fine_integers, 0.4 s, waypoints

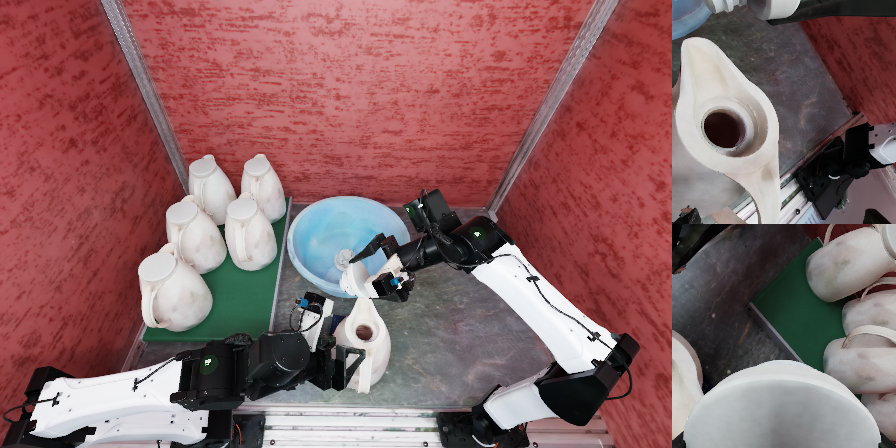R 221 -15 319, 0 78 -63, 62 49 61, 77. L 94 27 271, 42 -77 -48, -50 -63 59, 75. Camera -125 66 867, 67 -3 -74, -2 -100 3
22121,-1503,31887,-8529,-24562,-11786,7685,9425,2742,27107,21400,-3721,8011,7494

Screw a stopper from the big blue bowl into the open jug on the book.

20087,-2196,30281,-8190,-27072,-9039,3638,6678,2833,24135,23982,-2224,10076,7586
